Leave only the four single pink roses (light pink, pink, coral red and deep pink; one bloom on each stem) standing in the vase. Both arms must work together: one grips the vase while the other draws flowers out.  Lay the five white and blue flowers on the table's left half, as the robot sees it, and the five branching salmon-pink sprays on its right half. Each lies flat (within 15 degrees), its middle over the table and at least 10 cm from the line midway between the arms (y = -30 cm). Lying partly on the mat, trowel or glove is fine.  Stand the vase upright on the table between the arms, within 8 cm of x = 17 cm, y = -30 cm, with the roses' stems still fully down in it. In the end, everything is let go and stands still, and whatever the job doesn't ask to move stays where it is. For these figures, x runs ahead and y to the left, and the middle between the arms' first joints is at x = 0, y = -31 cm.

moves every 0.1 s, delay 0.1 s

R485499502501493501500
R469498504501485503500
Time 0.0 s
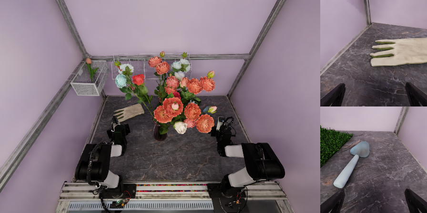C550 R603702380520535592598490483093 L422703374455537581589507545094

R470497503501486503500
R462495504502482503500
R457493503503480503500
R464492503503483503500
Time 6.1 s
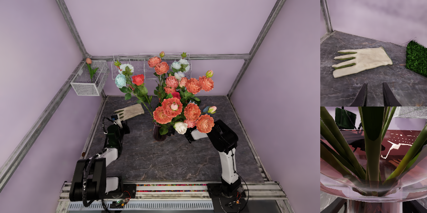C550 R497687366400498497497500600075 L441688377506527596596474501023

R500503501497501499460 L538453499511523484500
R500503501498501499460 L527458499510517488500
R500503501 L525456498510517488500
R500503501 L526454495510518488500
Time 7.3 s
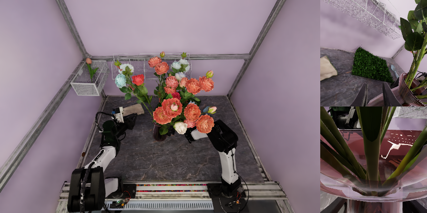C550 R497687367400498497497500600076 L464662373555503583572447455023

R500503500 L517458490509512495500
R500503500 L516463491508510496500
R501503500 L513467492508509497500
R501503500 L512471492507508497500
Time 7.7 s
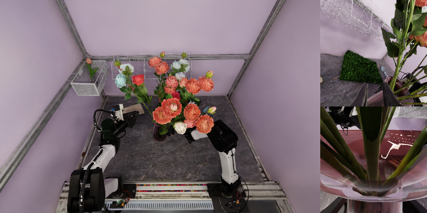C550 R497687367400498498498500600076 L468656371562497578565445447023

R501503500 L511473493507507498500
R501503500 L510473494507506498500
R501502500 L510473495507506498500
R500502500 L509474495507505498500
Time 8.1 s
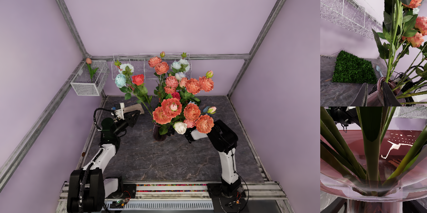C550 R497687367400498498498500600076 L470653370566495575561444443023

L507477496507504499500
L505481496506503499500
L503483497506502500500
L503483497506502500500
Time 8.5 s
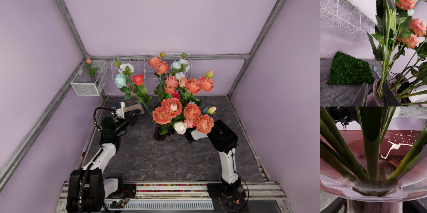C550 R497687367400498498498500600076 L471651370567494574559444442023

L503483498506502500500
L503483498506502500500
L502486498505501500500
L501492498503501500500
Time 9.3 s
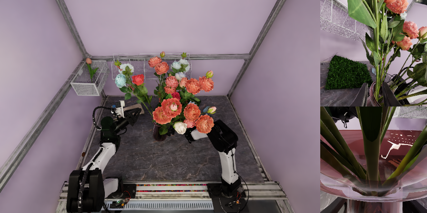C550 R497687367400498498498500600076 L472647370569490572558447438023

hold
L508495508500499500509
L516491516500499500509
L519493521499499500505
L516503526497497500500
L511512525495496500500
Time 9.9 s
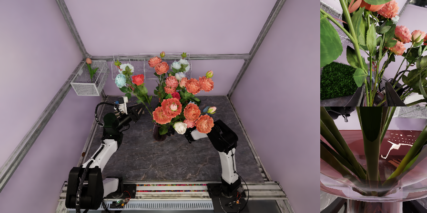C550 R497687367400498498498500600076 L479641373571487569555449434031

L509513523495496501500
L504511517497496501500
L501509512497496502500
L499510508497497502481
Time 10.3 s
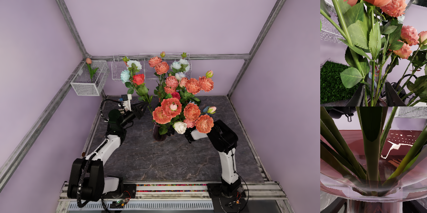C550 R497687367400498498498501600076 L481642377570488570555448435031

L499510507497497502481
L499511506498498502477
L499511506497498502486
L499511506497498501500
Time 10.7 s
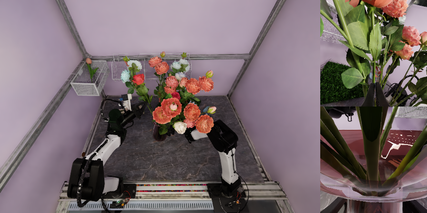C550 R497687367400498498498501600076 L481642378569488571557448436000

L499508504
L500505502
L500502500
L497491502
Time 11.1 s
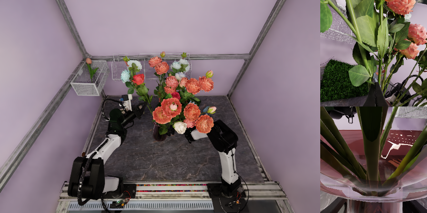C550 R497687367400498498498501600076 L481644379568490572558447438000

L493481503
L486463505501501499500
L480452505502501498500
L473444504501501496500
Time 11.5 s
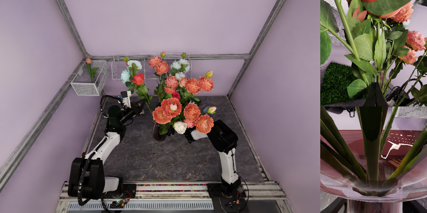C550 R497687367400498498498501600076 L478635382567488573559449438000

L471442502500503494500
L467442500498504493500
L465445500497504492500
L462451501496505491500
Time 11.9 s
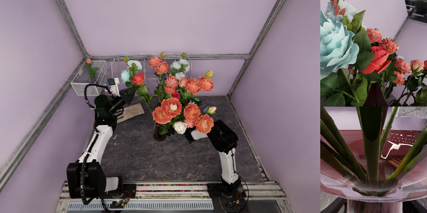C550 R497687367400498498498501600076 L468615383565481573558450436000

L460455501496505490500
L456457499496506489500
L454456497498506489500
L471469494499506492500
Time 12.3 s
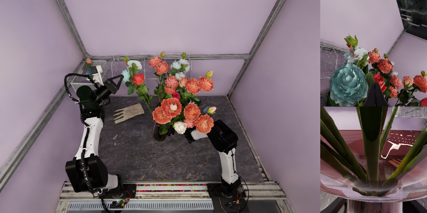C550 R497687367400498498498501600076 L450598386563475574553444436000

L489482492499506495500
L502494491498506498500
L503496493499504499500
L503497495500503499500
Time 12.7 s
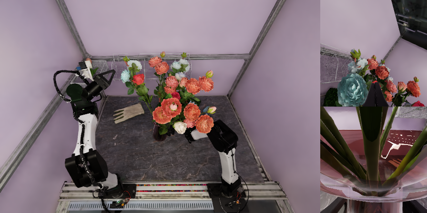C550 R497687367400498498498501600076 L446594385564473572549442435000

L502496495
L502497496
L501498497
hold
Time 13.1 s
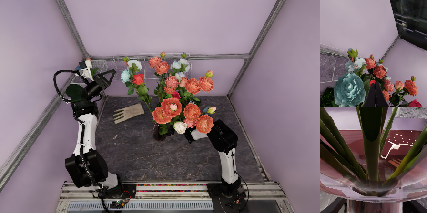C550 R497687367400498498498501600076 L447593384565473571547441434000

hold
hold
hold
R501487499 L500507498500500500523
R501474499 L500513496500500499523
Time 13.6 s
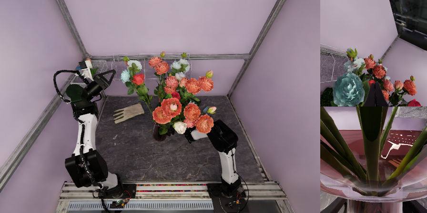C550 R497687367400498498498501600076 L447593384565472570547442434007

R506466500 L504521497500500498516
R511458500 L508523498
R520461500504497503490 L512519498502500498500
R528463501508496505490 L514515498503500497500
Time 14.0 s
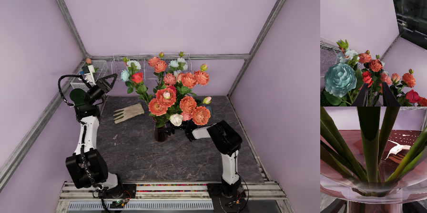C550 R499686367400505500501513599076 L449601384566473570545439435022

R535463503512495507490 L514514498504499497500
R538464504515496508490 L513514498504498497500
R531464504516497508490 L513513498504497497500
R524464504518498508490 L513513497504497497500
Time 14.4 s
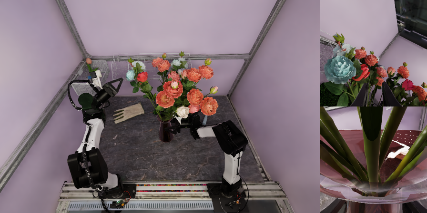C550 R509686369400505498499519598076 L454608385567471569541437434022

R515467503519499507490 L513512496504497498500
R510471502520499507490 L513512496504497498500
R507475502520499507490 L513512498504496498500
R507480503520499507490 L513513500504496497500
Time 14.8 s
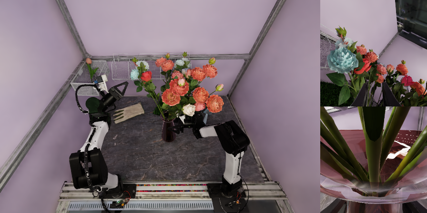C550 R511686369400504498499519598076 L460613385566469568539437433022

R506484504519500506490 L512514502504496497500
R505489504519500506490 L510515503504496497500
R505493504518500506490 L509517505504496497500
R504497505517500505490 L510521507502496497500
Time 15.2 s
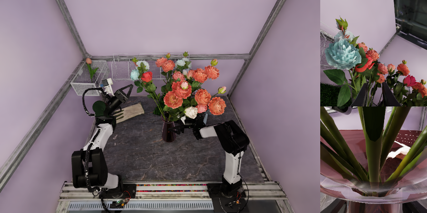C550 R512686368400502496496516599076 L465616384565465567537438431022

R503501506516501505490 L511525508501496497500
R502506507514502504490 L512525508501496497500
R503505508512503503490 L512524507501496497500
R503504508511504502490 L512523506501496498500
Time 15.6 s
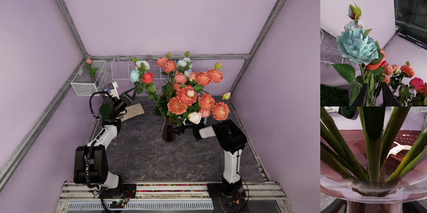C550 R512686367400499493493509599076 L471622385564463567535436431022

R503503509508504502490 L507517505501496499500
R503503509508504502490 L506515505501496499500
R503503509508504501490 L506515505501496499500
R503503509507504501490 L508518505500497499500
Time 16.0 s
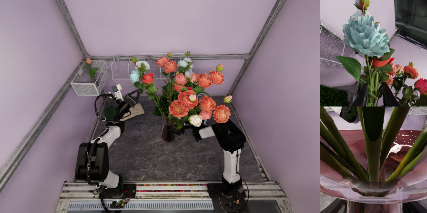C550 R512686367400499493493507600076 L474625386563460567534437430022

R503503509506504501490 L505517505499497500500
R503503509506505501490 L504514506499497500500
R503503509506505501490 L504512506499497500500
R503502509506504501490 L506512506499497500500
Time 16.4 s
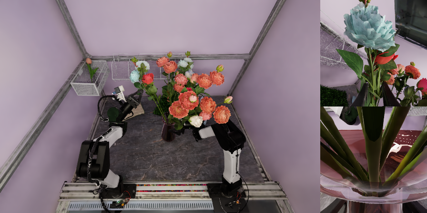C550 R512686367400499493493506600076 L476627386563460567534437430022

R503502509505504501490 L507513507498497500500
R503502509505504501490 L506512508499497500500
R502502509504504501490 L503511507499497501500
R502502509504504501490 L501511506499497501500
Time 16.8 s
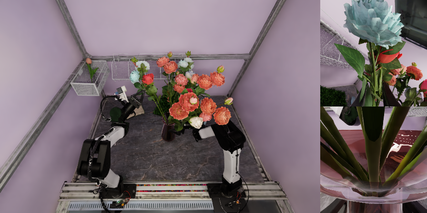C550 R512686367400499493493505600076 L479628387562460567533436431022

R503502509504504501490 L499508505
R503502509504504501490 L499507504
R503502509504504501490 L500507504
R503502509504504501490 L500507504
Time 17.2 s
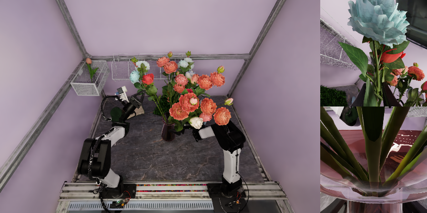C550 R512686367400498493493504600076 L479628388562460568534436431022

R503502509504504501490 L500507503
R503502509503504501490 L499506502
R503502509503504501490 L500505501
R503502509503504501490 L500504500
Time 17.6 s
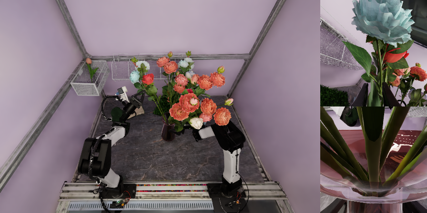C550 R512686367400498493493504600076 L479629388561460569536436432022

R503502509503504500490 L500503500
R503502509503504500490
R503502509503504500490
R503502509503504500490
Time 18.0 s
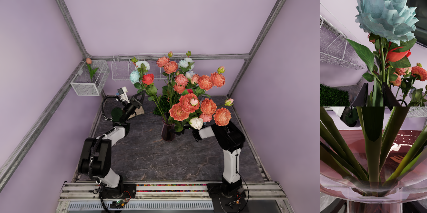C550 R512686367400498493493504600076 L479630389561461569536436432022

R503501509503504500490
R503501509502504500490
R502501509502504501490
R502501508501504501490
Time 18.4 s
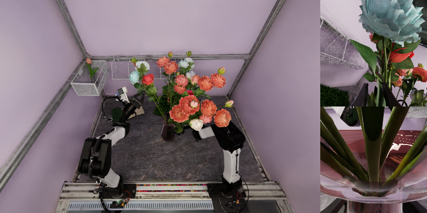C550 R512687367400498493493502600076 L479630388561461569536436432022

R502501508501504501490
R502501508500504500490
R502501508500504500490
R502501507500504500490
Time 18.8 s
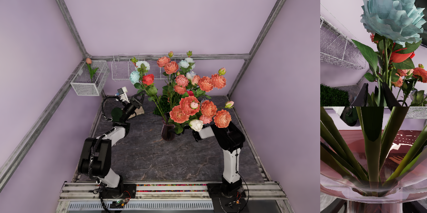C550 R512687367400498494494501600076 L479630388561461569536436432022

R501500503499501500490 L503495495503500498509
R500499498497499500490 L506491490506500496509
L508489494506500496505
L508487500504500497500
L506487506
